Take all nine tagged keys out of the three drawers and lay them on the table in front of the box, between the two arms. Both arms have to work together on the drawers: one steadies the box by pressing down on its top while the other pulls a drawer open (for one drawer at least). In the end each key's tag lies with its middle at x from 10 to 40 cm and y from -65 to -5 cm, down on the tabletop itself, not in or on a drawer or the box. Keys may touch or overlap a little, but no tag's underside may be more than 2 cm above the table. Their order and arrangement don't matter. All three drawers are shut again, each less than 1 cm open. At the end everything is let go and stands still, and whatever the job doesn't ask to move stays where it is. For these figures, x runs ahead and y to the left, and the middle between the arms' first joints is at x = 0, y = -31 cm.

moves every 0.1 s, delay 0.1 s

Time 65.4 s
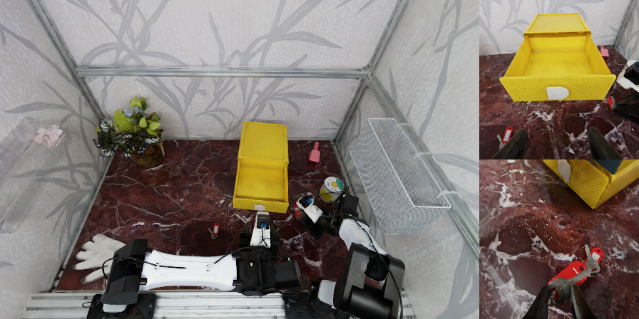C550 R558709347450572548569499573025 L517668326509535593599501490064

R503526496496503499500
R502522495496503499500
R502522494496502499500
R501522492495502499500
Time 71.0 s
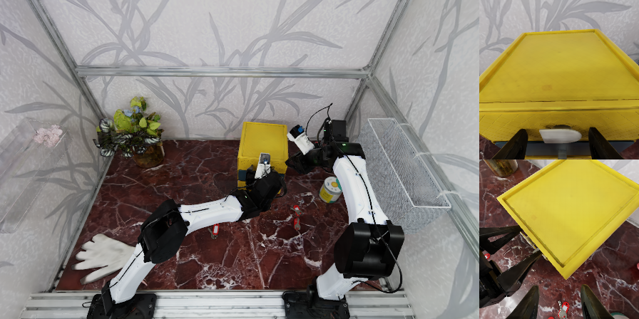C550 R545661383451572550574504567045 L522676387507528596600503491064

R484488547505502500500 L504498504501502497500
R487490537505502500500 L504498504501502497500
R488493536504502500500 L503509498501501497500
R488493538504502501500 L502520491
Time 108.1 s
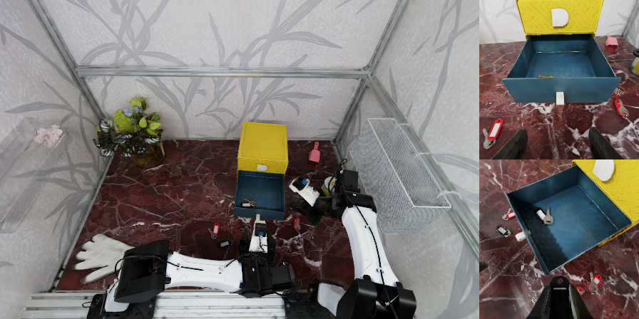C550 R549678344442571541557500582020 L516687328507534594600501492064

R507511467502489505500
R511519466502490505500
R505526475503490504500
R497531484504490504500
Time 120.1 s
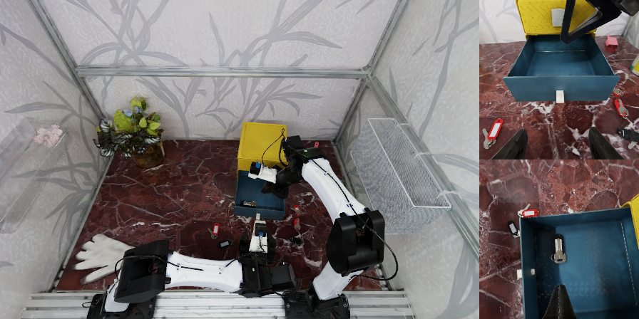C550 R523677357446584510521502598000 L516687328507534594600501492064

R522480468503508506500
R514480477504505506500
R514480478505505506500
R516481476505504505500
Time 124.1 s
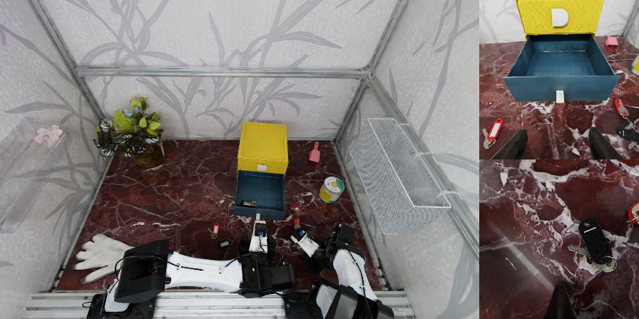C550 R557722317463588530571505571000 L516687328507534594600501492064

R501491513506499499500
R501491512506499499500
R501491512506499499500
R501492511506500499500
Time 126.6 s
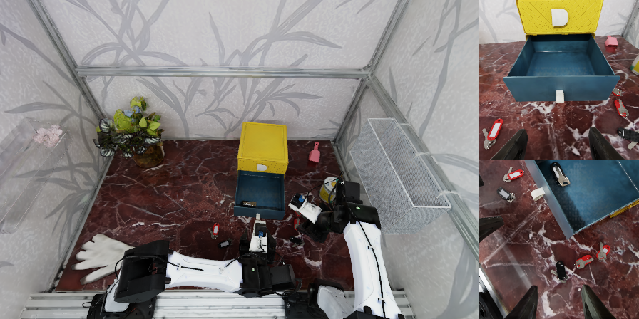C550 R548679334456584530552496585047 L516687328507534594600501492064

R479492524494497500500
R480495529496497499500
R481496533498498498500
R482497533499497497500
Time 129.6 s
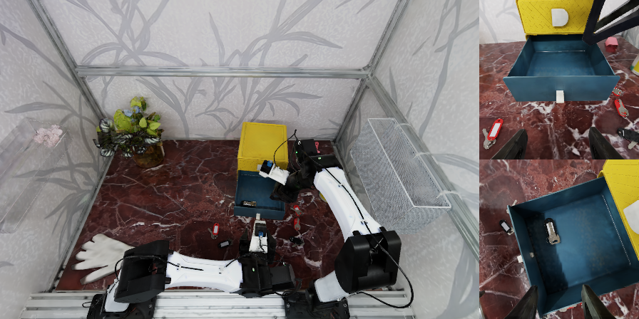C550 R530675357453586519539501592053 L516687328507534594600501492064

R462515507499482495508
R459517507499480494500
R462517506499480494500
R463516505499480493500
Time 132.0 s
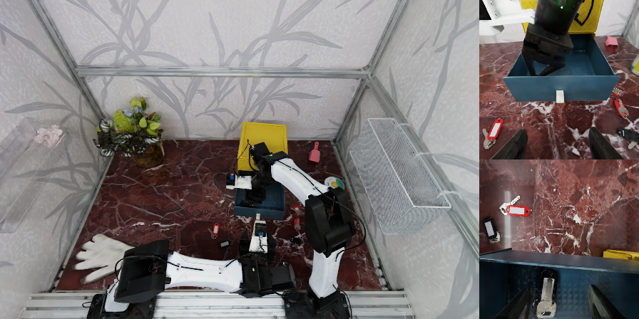C550 R506697364458591501500498600060 L516687328507534594600501492064

R500506494497500499500
R500503495
R500500497
R500500498
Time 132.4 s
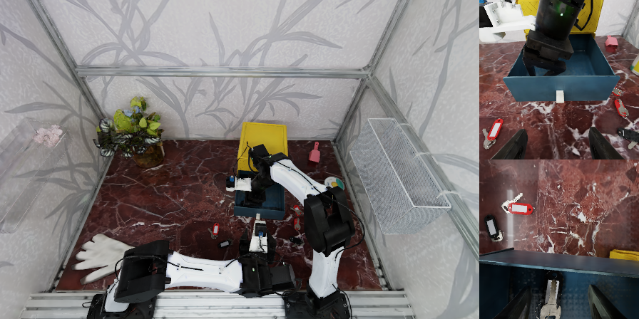C550 R506698363459591500499500600060 L516687328507534594600501492065

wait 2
R498503498499500500495
R496508498500500500495
R496512498500500500492
R497514499500500500492
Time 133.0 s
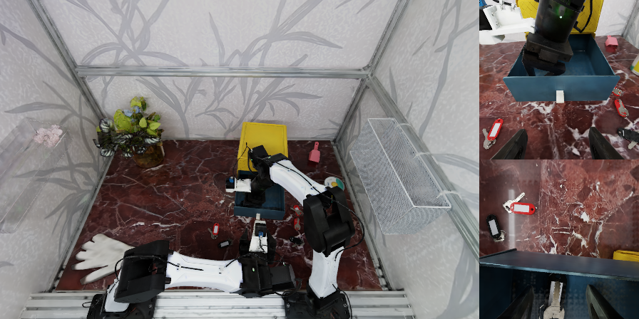C550 R505700361460591498499502600054 L516687328507534594600501492065

R498510503501500501492
R499506506502501501492
R500505504502501501492
R501506503501500500492
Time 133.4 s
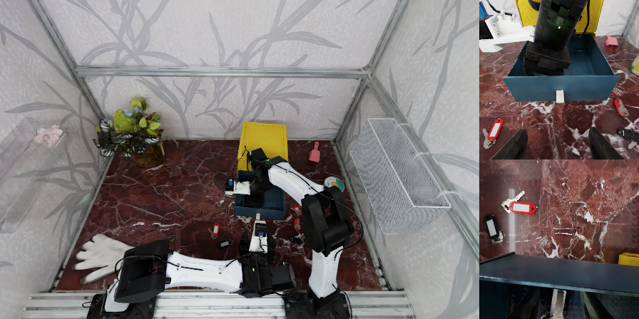C550 R505702361459591499499501600042 L516687328507534594600501492065

R502506501500500500492
R503506500499500500492
R504506499499500500492
R504507499499500499492
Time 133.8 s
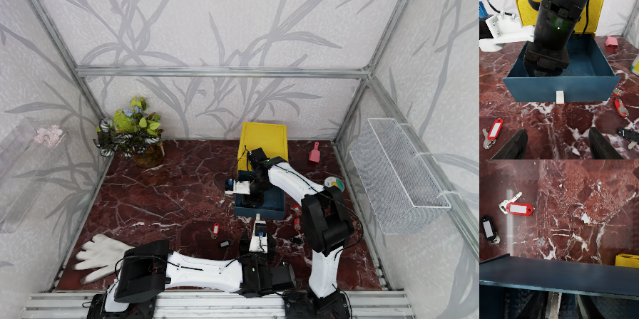C550 R504702362458591500499500600031 L516687328507534594600501492065

R504507499499500499492
R504507499499500499492
R505506499499501499492
R505505499499501499492
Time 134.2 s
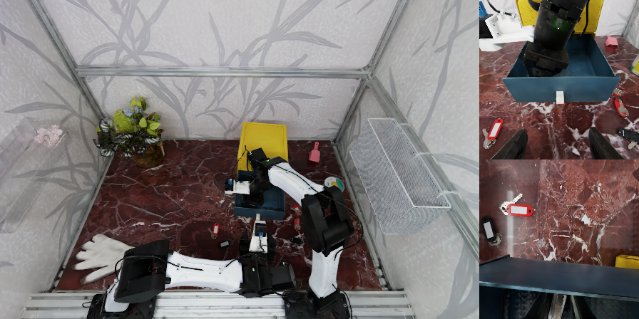C550 R504702362458591499499500600023 L516687328507534594600501492065

R504499499499500499495
R503492499499500498495
R503473501499500498506
R504455503
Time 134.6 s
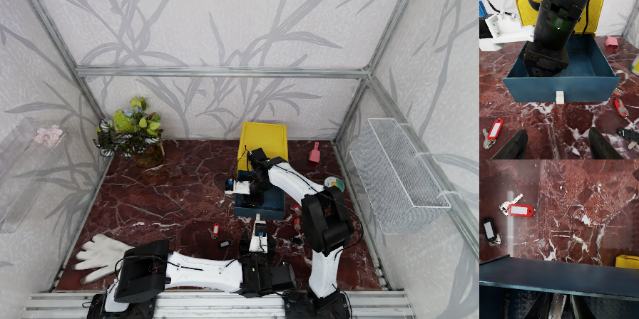C550 R505701361459591497499503600023 L516687328507534594600501492065

R509438511502504504500
R515432514503508508500
R524440512502512512500
R526441511504515516500
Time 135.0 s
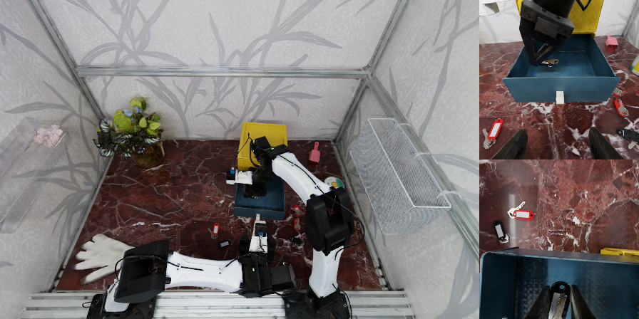C550 R509688365456590500505503600023 L516687328507534594600501492065

R515451507505511514500
R504462503505506510500
R497475499504502507500
R495481499503501505500
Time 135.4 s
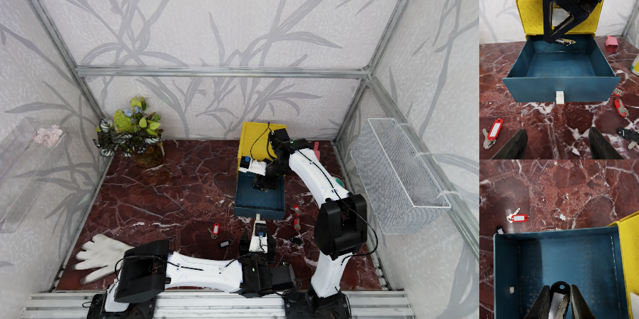C550 R514680368450586506515502599023 L516687328507534594600501492065

R496481500503500505500
R496482500504500504500
R497482500504500504500
R498484501504500503500
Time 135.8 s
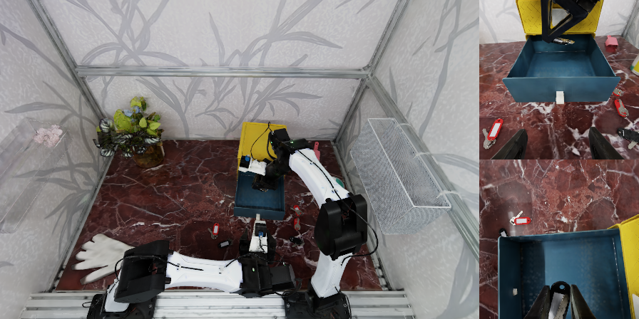C550 R514679367448585506516502599023 L516687328507534594600501492065

R498488502503500502500
R499494503
R500499502
R501502501
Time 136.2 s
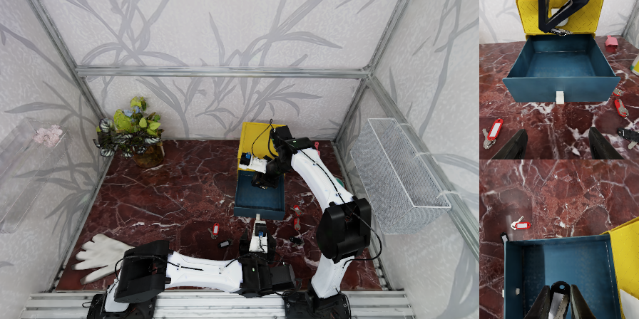C550 R513675367446584509516500599023 L516687328507535594600501492065

R501502501
R501502501
R500502501
R500502501
R500502501
R500502501
R500503500
R500503500
R501503500
R511503490500503500500
R521503479500505501500
R529501468500507501500
R524493478503506502500
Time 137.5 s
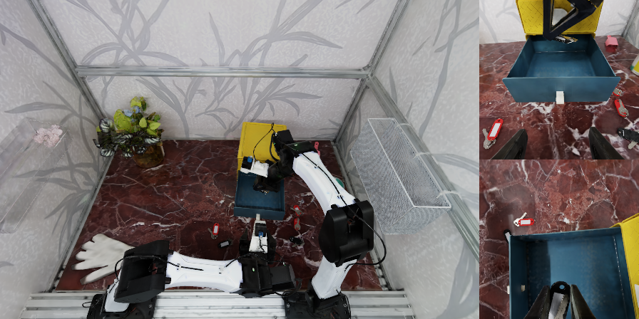C550 R518678361447584507519503598023 L516687328507535594600501492065

R523490480505506503500
R523495477503506503500
R529501470501508503500
R521498477502506502500
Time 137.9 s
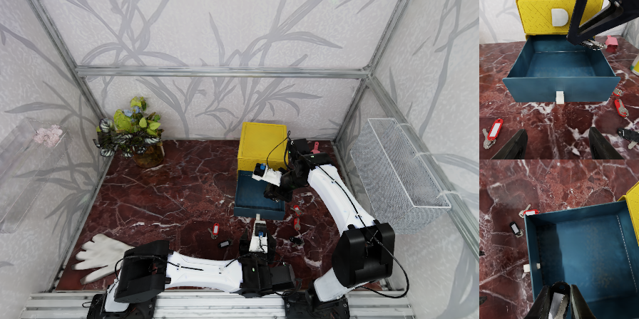C550 R526676354446583514527501596023 L516687328507535594600501492065

R520496476502505503500
R522498474502505503500
R529501467500506503500
R521501473501504502500
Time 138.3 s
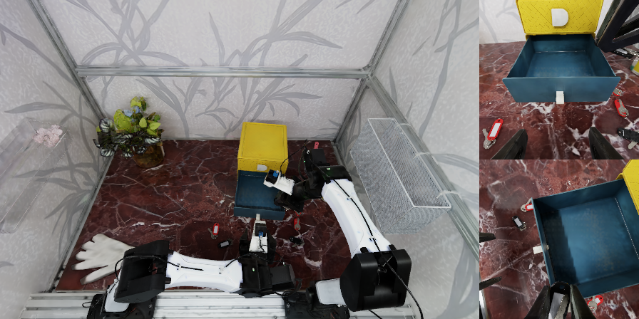C550 R535675347446582520536500593023 L516687328507535594600501492065

R519500472501503502500
R521502469500503503500
R527503463499504503500
R520502470500502502500
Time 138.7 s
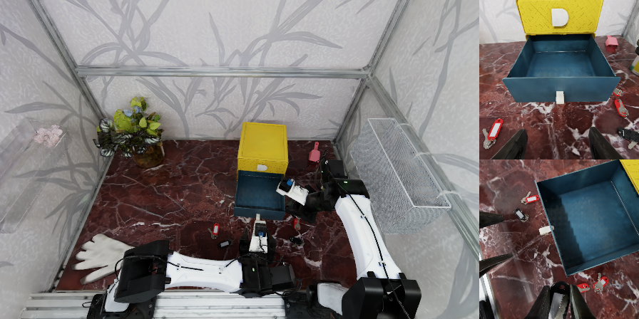C550 R542675340447581525542500591023 L516687328507535594600501492065

R516503468500501503500
R518505466499502503500
R524506461498504503500
R516504468499501503500
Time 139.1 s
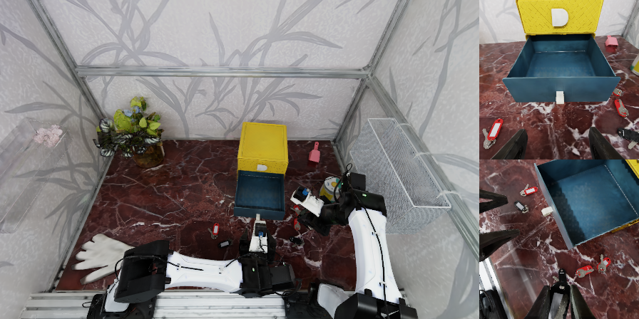C550 R552675331449580531551499586023 L516687328507535594600501492065

R509516472498501501500
R506529474497502500500
R508537474496505498500
R508541483496506496500
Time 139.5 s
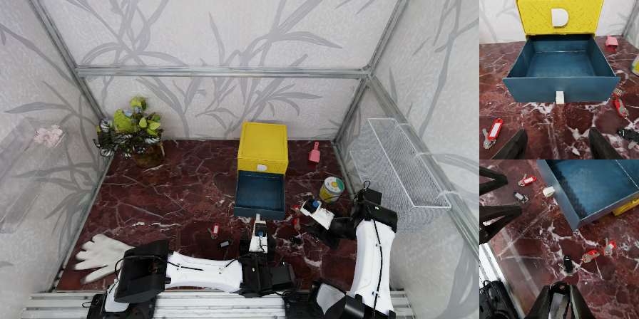C550 R556681323449580532556503583023 L516687328507535594600501492065

R505544491496505493500
R504548497495506491500
R505536500497506492500
R506536502497507492500
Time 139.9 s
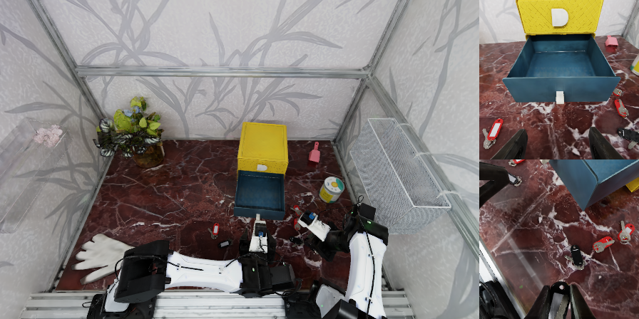C550 R556694320455584529560504580023 L516687328507535594600501492065

R507540503497509491500
R505546501496509491500
R505537501497508492500
R508530505499508492500
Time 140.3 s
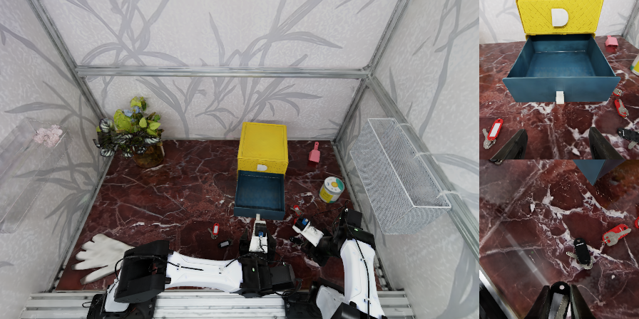C550 R556706319461588527565505576023 L516687328507535594600501492065

R508526506500507493500
R506526504499505494500
R505524502499504495500
R504520502499504496500
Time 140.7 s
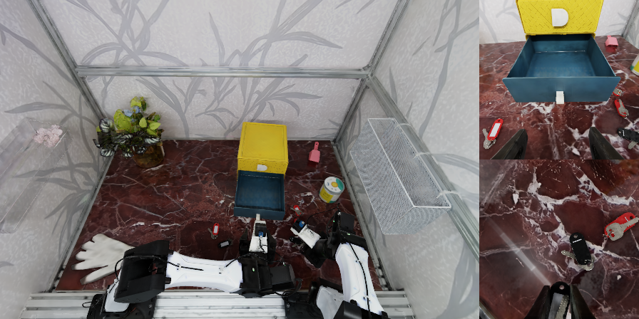C550 R557712321467590529568502573023 L516687328507535594600501492065

R503516501499503496500
R503514500500502497500
R503514499500501497500
R502516497
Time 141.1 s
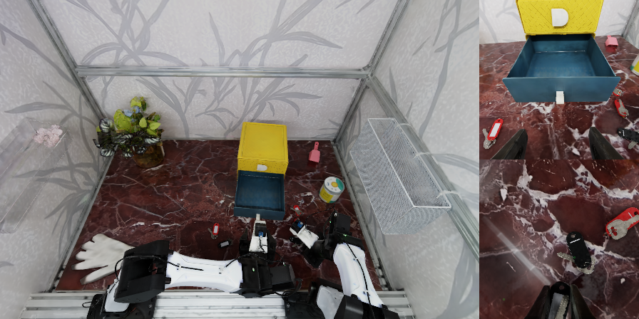C550 R558716321468590529570501572023 L516687328507535594600501492065

R502516497
R502514498
R502510498
R502507498
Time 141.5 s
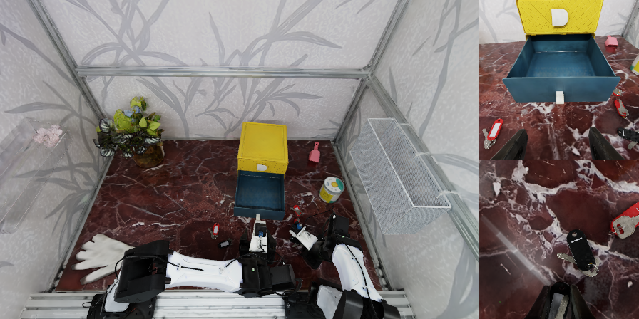C550 R558718321469591529570501571023 L516687328507535594600501492065

R501506497
R501507496
R501507496
R501505496
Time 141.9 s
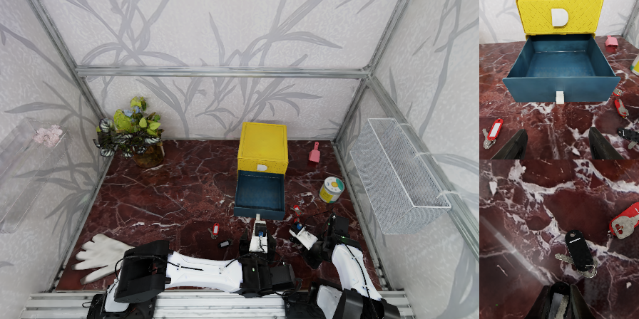C550 R558719321470591529570501571023 L516687328507535594600501492065

R500503498
hold
hold
hold
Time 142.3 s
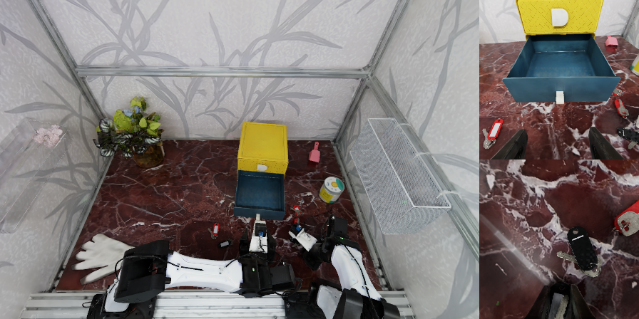C550 R558720321470591528570500571023 L516687328507535594600501492065

hold
hold
R500495500500500500523
R500491500500500500523
R500476500500500501514 L502509511503500500500
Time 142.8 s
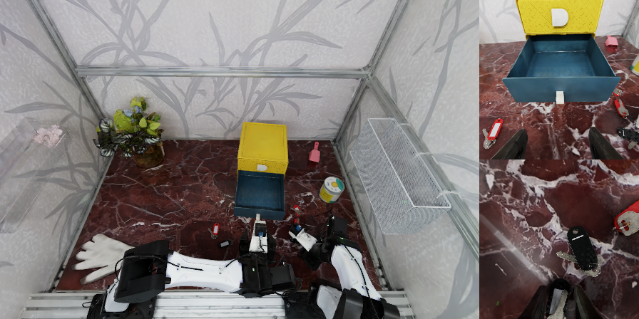C550 R558720321471591528570500571038 L516687328507535594600501492065

R500462501 L504517522506500500500
R500451502502500501500 L506524530509501500500
R499463498 L505519528508500500500
R497466493498501504500 L507508526507500498500
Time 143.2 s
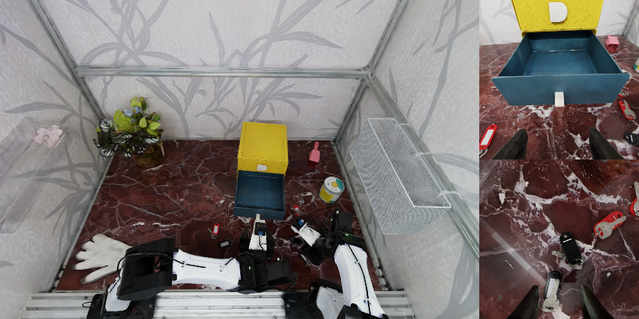C550 R559708323472590533570495571044 L516695335507531595600504491065

R496465491497500505500 L509496524505500497500
R496454494499500505500 L508494526504500497500
R496462497501500504500 L504498522
R495463495501499505500 L504502521
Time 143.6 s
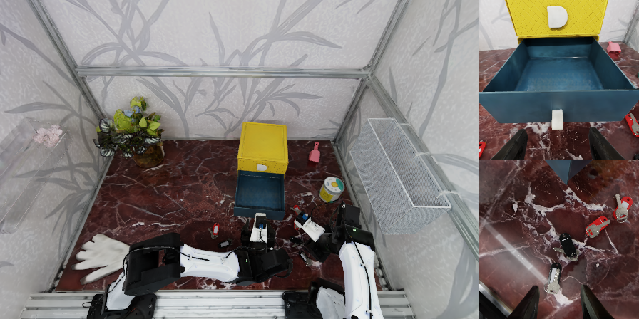C550 R559697323471590533571497570044 L518693342507526596600501492065

R495462493500500506500 L505504519
R496453495501500506500 L506505522
R495462496501499505500 L505505518
R494464495500499505500 L507503524
